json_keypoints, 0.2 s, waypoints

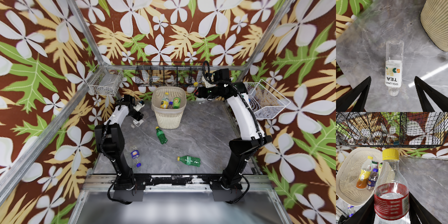R 461 -144 353, 62 38 -68, 25 -93 -28, 57. L 467 318 115, 41 -10 -91, -56 -81 -16, 92. Camera -48 64 797, 63 0 -78, 0 -100 0
{"right": {"points": [385.7, -189.5, 435.4, 451.2, -108.9, 364.1, 470.1, -179.8, 342.3]}, "left": {"points": [418.2, 330.4, 223.4, 436.1, 272.7, 105.6, 498.7, 363.6, 123.7]}}

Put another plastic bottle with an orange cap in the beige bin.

{"right": {"points": [367.6, -157.4, 469.1, 453.6, -95.1, 410.3, 460.8, -127.7, 397.3]}, "left": {"points": [415.0, 333.0, 216.0, 430.6, 273.5, 98.7, 494.2, 364.2, 114.6]}}
